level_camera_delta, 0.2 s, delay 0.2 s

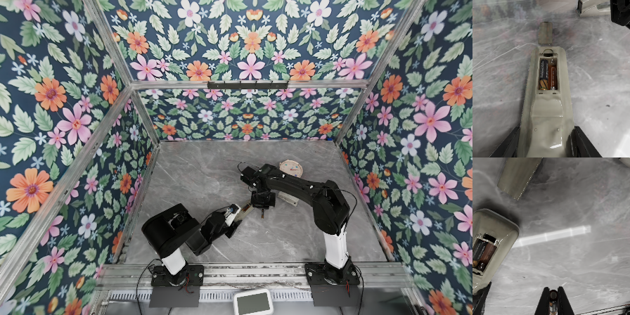R 120 827 381, 9 99 -7, 98 -10 -16, 9. L -4 887 358, 60 52 60, 71 0 -71, 49. Camera 901, 0 77 64, 100 0 0

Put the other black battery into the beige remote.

R471494526514544499492 L500500500500500500457
